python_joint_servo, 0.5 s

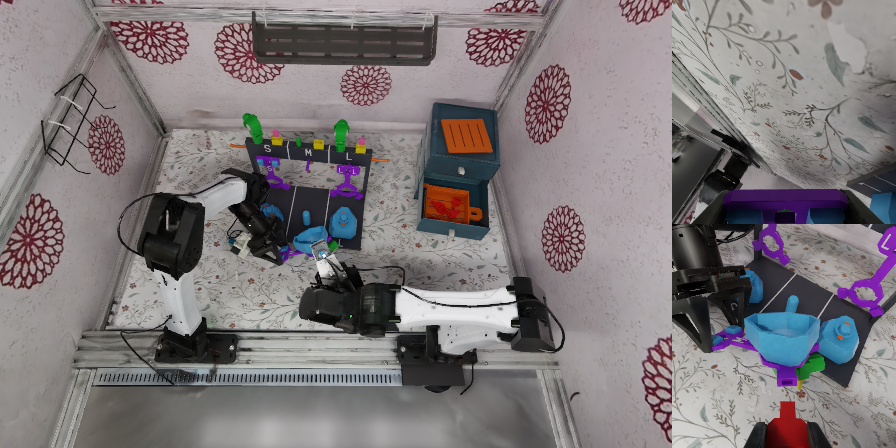R joints 84 73 57 -43 46 42, 147 -26 214, 77 29 -57, 43 -89 13, 23. L joints -20 115 77 -72 42 -103, 239 102 85, -45 -54 -71, 88 -14 -46, 64. Camera -150 -33 972, 48 -1 -88, 0 -100 2
right.servo_j([1.473, 1.270, 0.992, -0.749, 0.808, 0.732])
right.gripper.move(0.023)
left.servo_j([-0.343, 2.002, 1.346, -1.265, 0.729, -1.796])
left.gripper.move(0.064)

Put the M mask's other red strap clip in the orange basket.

right.servo_j([1.059, 1.086, 1.039, -0.922, 0.308, 0.223])
right.gripper.move(0.000)
left.gripper.move(0.023)
